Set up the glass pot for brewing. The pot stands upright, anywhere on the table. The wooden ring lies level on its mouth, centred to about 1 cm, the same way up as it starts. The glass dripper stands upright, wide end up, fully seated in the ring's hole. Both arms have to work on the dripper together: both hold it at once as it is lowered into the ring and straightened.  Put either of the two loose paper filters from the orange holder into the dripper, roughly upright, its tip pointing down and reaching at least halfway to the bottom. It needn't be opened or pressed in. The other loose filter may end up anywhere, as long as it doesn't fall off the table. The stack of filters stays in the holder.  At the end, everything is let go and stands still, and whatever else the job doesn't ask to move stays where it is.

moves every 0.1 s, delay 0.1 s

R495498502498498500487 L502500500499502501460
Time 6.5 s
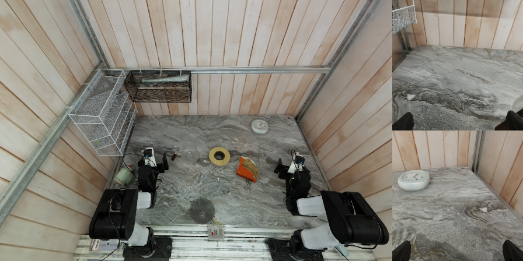C552 R611699353532525592595497468093 L442693363497519598600497504094

R490496505497497499487 L503500500498505502460
R480488511494493498493 L507501500496510504480
R470479518492490498500 L508498501495513506500
R461474523489486497500 L510495502495517508500
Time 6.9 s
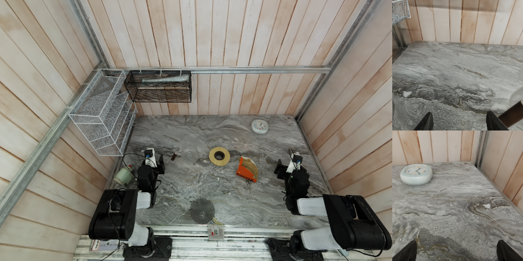C552 R608698354528529591596495472081 L443695363502523597600498499054

R455479523483484496500 L513494504494520509500
R452489520478483494500 L514497503493522510500
R449495517476482494500 L516500502492523510500
R448499512475481494500 L516502500492523510500
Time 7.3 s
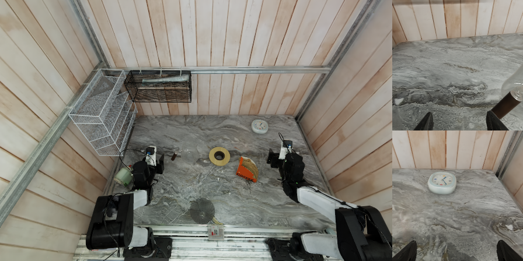C552 R595687365516537591599491487081 L445695363516530594598504482054

R448503510475481494500 L516502500492523510500
R446510507474481493487 L516502499492523510500
R445514504475480493486 L515501499492523510500
R444516500476480494492 L514503499491523509500
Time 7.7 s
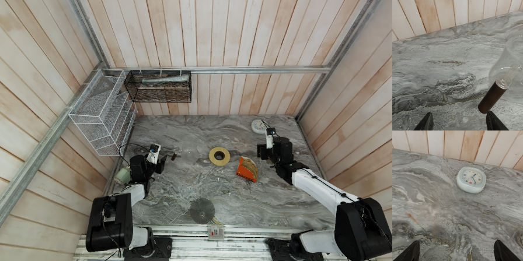C552 R578684371501555584599486507072 L449696364532539586592510462054

R444517498477480494500 L514506498491524509500
R444519497477481494500 L513510497490524509500
R442520496477481495500 L513514495488524509500
R446524495478481495500 L513514494488523509500
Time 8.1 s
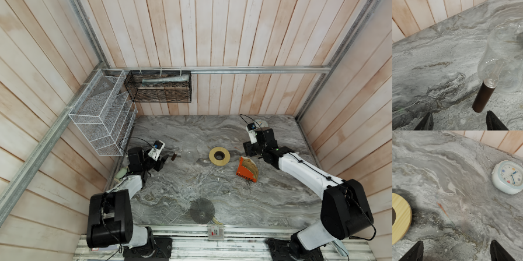C552 R560688375490571570595486529068 L452695366545548575581515443054

R450527494478480495500 L513513494489523508500
R457534495478480495500 L512514493489523508500
R462538497478480495500 L512515492488524508500
R470539496479481495500 L512514491488523507500
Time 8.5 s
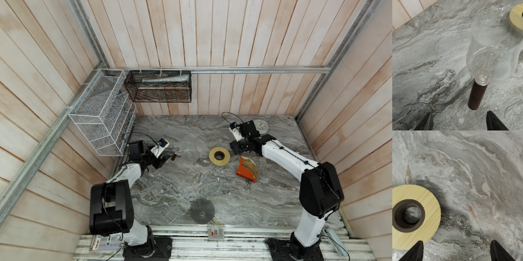C552 R545697378482584552587490547068 L455698367553559561566517427054

R476538495481482496500 L513512490489522506500
R483529492485485497500 L512511488490518504500
R487522491488487498500 L511509487491515502500
R491511491492491499500 L510506487493511500500
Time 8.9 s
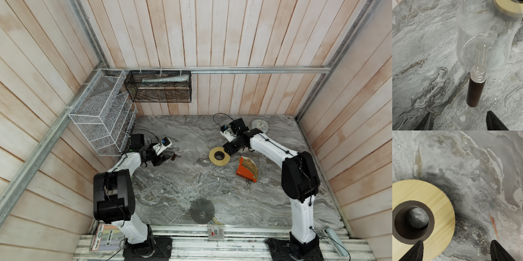C552 R539708380479591535580495560068 L455701368557567547551516416054

R493505492494494500500 L508503489495507499500
R495501492496496501500 L507501491496505498500
R495501493496496501500 L507500493497504498500
R496501494497497501500 L507499495497504497500
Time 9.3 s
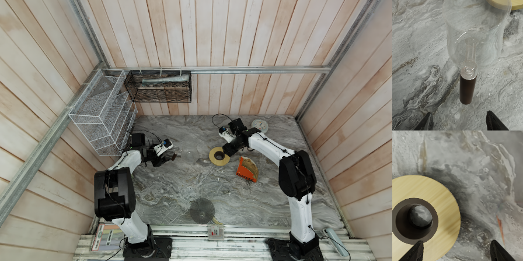C552 R538710379478592531577497563068 L456702366558570542546514413054

R496501494497497500500 L505499496498503498500
R497501496497498500500 L503500497
R497501497 L502501498
R498502497
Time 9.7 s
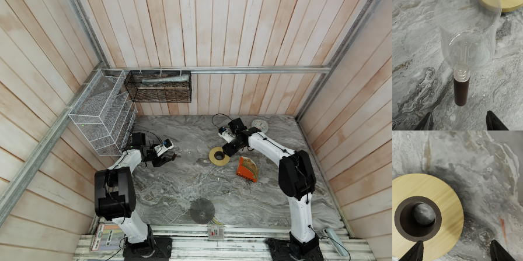C552 R538710379477593529576499565068 L457702365560570539544512411054

R499503497
R499502498
hold
hold
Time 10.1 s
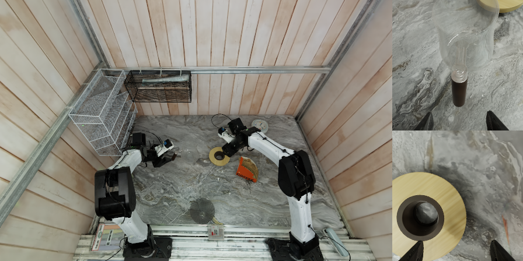C552 R537710378477593528576500565068 L458702365561570538544511411054

hold
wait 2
R496509503 L506505505
R493516505500500501500 L511510508501499500500
R491517506 L512511509
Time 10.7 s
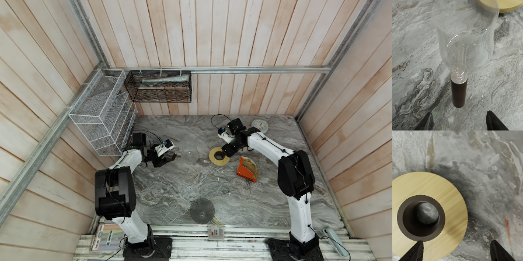C552 R537712378477594527576500566068 L459703365561569538543511410054

R491513508 L509512509
R491507510503500503500 L505513507501497501500
R491504511503500504500 L504514506500496501500
R492503510503501503500 L502514503499496502500
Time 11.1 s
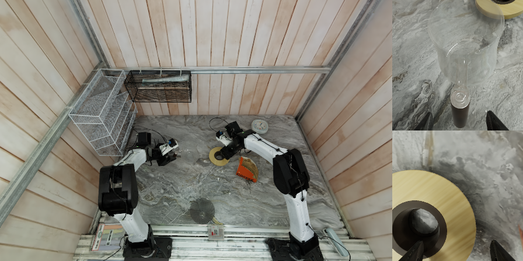C552 R535718378477594525575501566068 L463704368563568539542512410054

R493503510503501503500 L501514502499497502500
R494502510503501502500 L500514502499497502500
R494503509503501502500 L500516502499497502500
R494504509503501502500 L501516501498497503500
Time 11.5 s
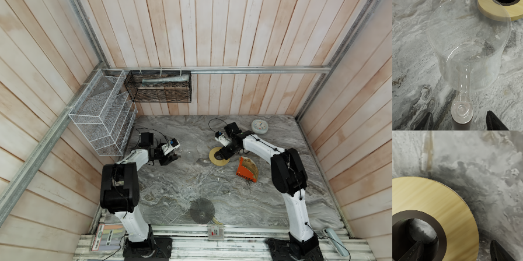C552 R534720379476594525575501567068 L465706370563567539543513410054

R496502507502501502500 L500514500498497503500
R497500506 L498511499499497503500
R498499506 L496509498499497502500
R499498505502501501493 L495508498499497502493
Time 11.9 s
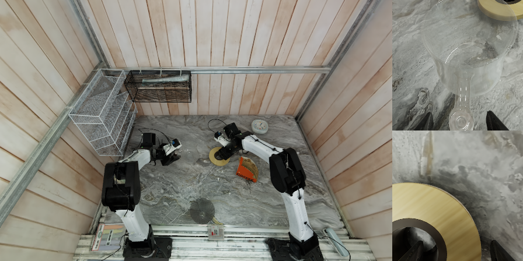C552 R533722380475593526574502567068 L467708371563567539543513410054

R499498505502502501493 L495509497498497502493
R499498505502502501486 L495509497498497502486
R499498505502502501486 L495507497499497502486
R500498504501501500486 L496504499499498502486
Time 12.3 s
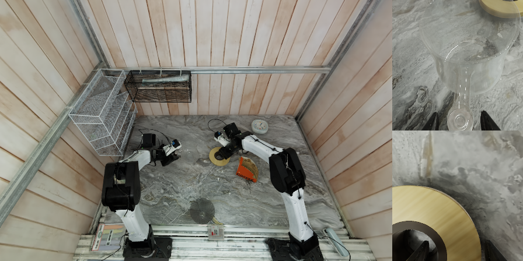C552 R533722380475593526575502567053 L466709370562568539544512411040

R500498503501501500486 L498501500500499501486
R501499502501501500486 L499499501501500501486
R501500501500500499486 L500498501501500500486
R501500501500500499493 L500498501501500500488
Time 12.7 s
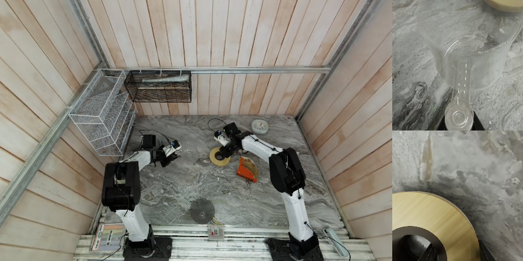C552 R532721381474593527575502566040 L466710370560569540545512411020

R501499501501500499493 L500498500500500500488
R501500500500500500493 L500498500500500500493
L500498500500500500493
L500498500500500500493
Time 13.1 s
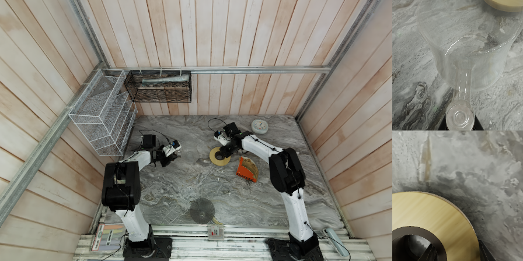C552 R532721381474593527575501566040 L466710370560569540545512411019

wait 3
R501497500 L503491496
R501494500 L506484491500499500490
R500488500 L512482480500497500490
R500483499500499500490 L520480470501496499490
R500475499 L526483465502496498490
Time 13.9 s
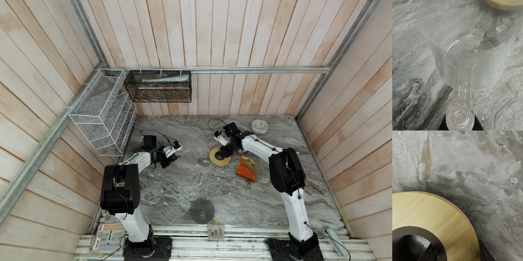C552 R533721381475593527575501566040 L467709365558571539546511412019

R499468500500498500490 L527485468504496498490
R499460499 L526487473506495498490
R498453499501497501490 L526487475507494498490
R499452495501496501490 L524488478507494498490
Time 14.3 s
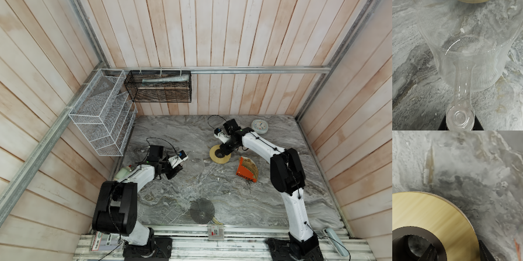C552 R532715382475593527575501566040 L475709350556573538548509413019

R499450493500496501490 L523490480507494497490
R496448490500495501490 L516494490507495497490
R493446489501495501490 L511497497507495497490
R490452484500495502490 L506501504506496498490
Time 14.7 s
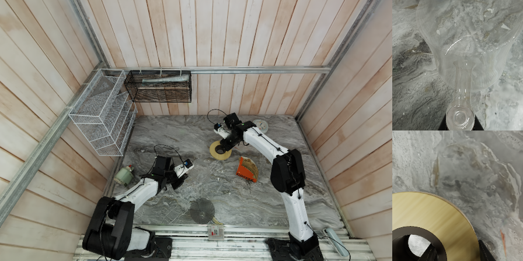C552 R532705383475593526574500568040 L481709340555572541551510414019

R487458479499495501490 L504504504506497498490
R485462476499495501490 L502503504504498499490
R482462476500496502490 L501501504503498499490
R482466476500497502490 L501501504
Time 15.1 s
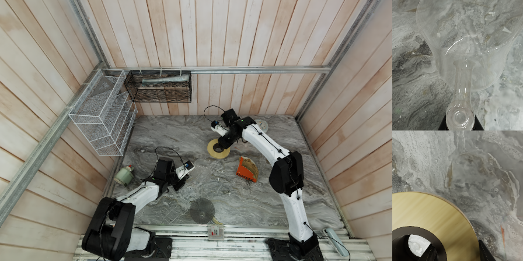C552 R528698379475594525571501571040 L482710340556570545553512416019

R483467477501498502490 L501501503
R485468480502498503490 L501500503502499500535
R487468483502499503490 L501500503502500500535
R491467487503500503490 L501500503502500500523
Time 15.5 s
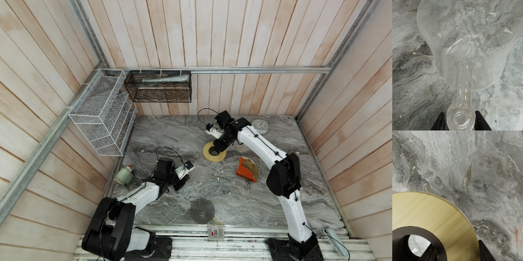C552 R522697374475594521568502573040 L483710341555570546554512417041

R494467489503500503490
R496469492504501504490 L500502500
R498469494504501504490 L500502499
R499470495504501504490 L495495495
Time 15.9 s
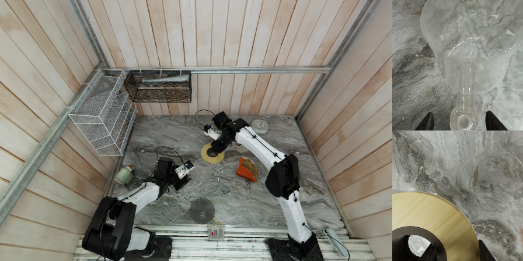C552 R520696372475595521568502573040 L483710341555569547554513417053

R500472495503500504490 L491488491
R499473495503500504490 L483475483
R499473495503500504490 L477464477
R499476495503500503490 L478466476
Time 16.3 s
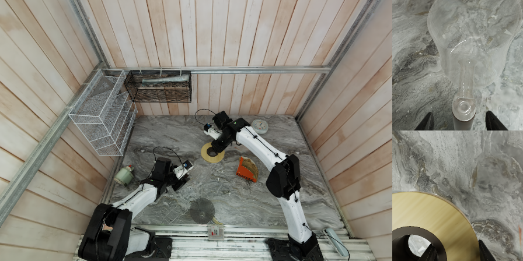C552 R520694372475594522568501573040 L480706340554568549555515418053

R499483496 L484475476497503500500
R499494497 L493486483496504500500
R499503498 L499492488496504499500
R500505500 L501492494498504499500
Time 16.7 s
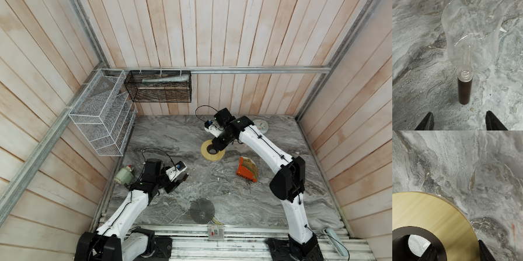C552 R519687371472593525568500573040 L474700335553569549556515418053

R499505501 L502491497500503498500
R499504501 L501489500
R499504501 L501489501
R499504501 L501489501
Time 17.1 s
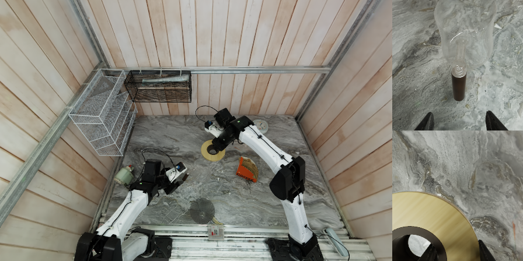C552 R520687371473593525568501573040 L474700333554570546554513417053

R499504501 L502492500
R499504501 L501496499
R499504501
R499504501
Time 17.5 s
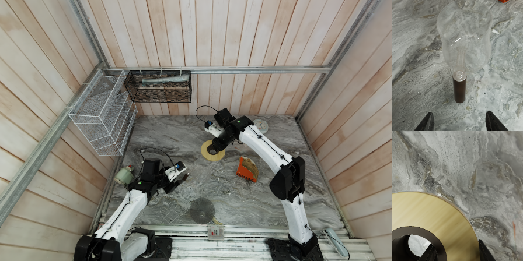C552 R520687371472593525568501573040 L474697333556569546553513416053

R499504502
R499504502
R492504495
R485503487
R475502477499500500490
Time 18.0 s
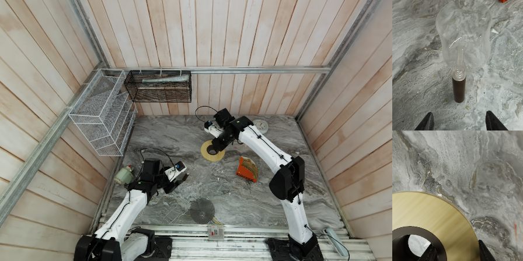C552 R519688370472593524568501573040 L474697333556569546553513416053

R470502470
R476502474
R482505479
R488505486501503500490
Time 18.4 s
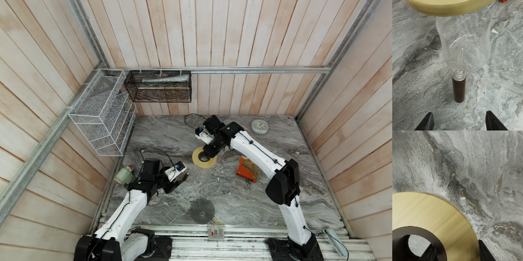C552 R507689361471593521566504575040 L474697333556569546553513416053

R495504492502504500490
R499506497503503500490
R501505501504503501490
R502502503504502501490
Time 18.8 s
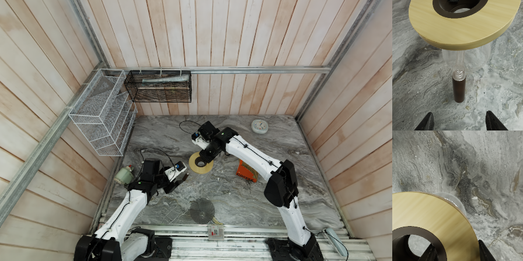C552 R504695357472594519567505574040 L474697333556569546553513416053

R502498503505502502490
R502494504505501502490
R503496502505501501490
R504497501504501500490
